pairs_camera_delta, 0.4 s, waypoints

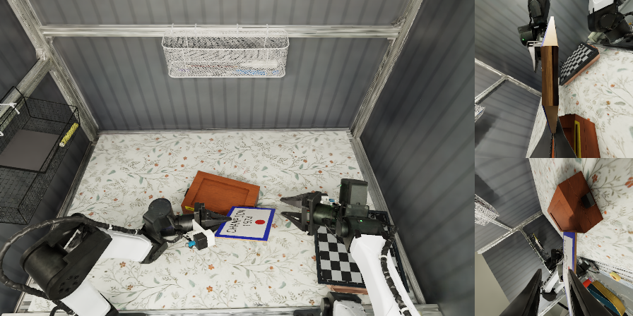R 134 135 761, -82 -10 57, 5 97 23, 40. L -29 177 779, 99 -8 10, 5 97 24, 4. Camera 882, 0 -63 -77

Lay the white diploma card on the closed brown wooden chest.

R: position x=-6 y=+31 z=+12 rotation rx=+0.1 ry=+1.5 rz=+0.5 grip=+1 | L: position x=+0 y=+0 z=+0 grip=-4
